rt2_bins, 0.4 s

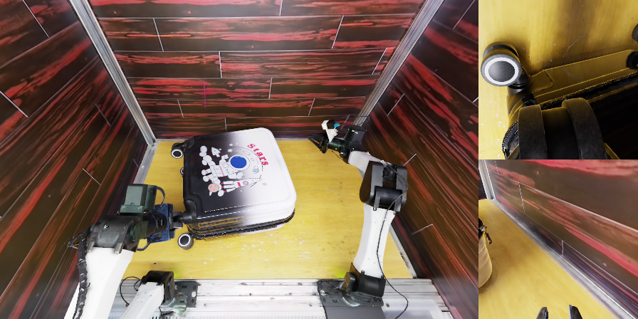R 610 -291 154, 60 78 -17, 79 -61 -2, 17. L 185 281 199, 43 -11 -90, 90 14 41, 54. Camera -46 58 797, 63 0 -78, 0 -100 -1

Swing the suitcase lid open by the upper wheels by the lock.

0 128 128 127 128 128 128 213 136 128 156 130 109 128 220
